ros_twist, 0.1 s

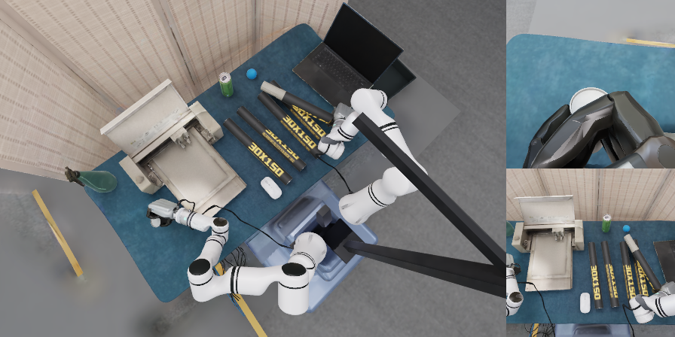R 315 -371 105, 46 24 -86, 37 -93 -7, 48, tips -27 92 121, -37 132 139, -36 83 85, -46 84 66, -63 80 59. L 449 481 149, -9 60 -80, 99 10 -4, 47, tips 7 91 121, 21 130 144, 23 80 81, 36 84 68, 53 80 60. Camera 188 199 1258, 15 -13 -98, -65 -76 0

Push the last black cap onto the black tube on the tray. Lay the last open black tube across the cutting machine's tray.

right_twist: {linear: {x: 0.021, y: 0.147, z: -0.002}, angular: {x: 0.27, y: 0.15, z: 0.60}}
right_gripper: {position: 0.024}
right_thumb: {thumb_x: 0.000, thumb_y: 0.000, thumb_z: 0.000}
right_index: {index_x: 0.000, index_y: 0.000, index_z: 0.000}
right_middle: {middle_x: 0.000, middle_y: 0.000, middle_z: 0.000}
right_ring: {ring_x: 0.000, ring_y: 0.000, ring_z: 0.000}
right_little: {little_x: 0.000, little_y: 0.000, little_z: 0.000}
left_twist: {linear: {x: -0.083, y: 0.058, z: -0.048}, angular: {x: -0.65, y: 0.01, z: 0.10}}
left_gripper: {position: 0.024}
left_thumb: {thumb_x: 0.000, thumb_y: 0.000, thumb_z: 0.000}
left_index: {index_x: 0.000, index_y: 0.000, index_z: 0.000}
left_middle: {middle_x: 0.000, middle_y: 0.000, middle_z: 0.000}
left_ring: {ring_x: 0.000, ring_y: 0.000, ring_z: 0.000}
left_little: {little_x: 0.000, little_y: 0.000, little_z: 0.000}
